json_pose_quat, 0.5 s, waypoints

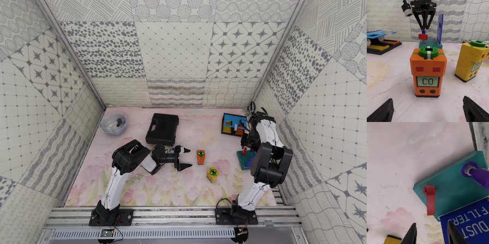R 318 -415 108, -3 -2 -100, -45 -89 3, 40. L 289 -82 51, 4 -100 -8, -100 -4 2, 90. Camera -106 -40 878, 63 -1 -78, -1 -100 1
{"right": {"position": [0.318, -0.415, 0.108], "rotation": [0.013, 0.973, -0.231, -0.012], "gripper": 0.040}, "left": {"position": [0.289, -0.082, 0.051], "rotation": [0.475, 0.535, -0.502, 0.486], "gripper": 0.090}}

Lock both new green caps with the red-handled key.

{"right": {"position": [0.329, -0.419, 0.109], "rotation": [0.000, 0.975, -0.221, 0.000]}, "left": {"gripper": 0.091}}
